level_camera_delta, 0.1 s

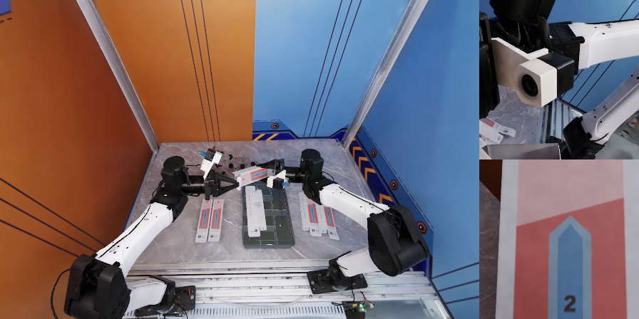R 56 578 459, -98 9 19, 3 -84 55, 48. L -29 511 360, 100 3 1, 3 -54 -84, 2. Camera 847, -2 74 67, 100 3 0

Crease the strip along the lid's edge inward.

R497499497500495504488 L502500500500505497499
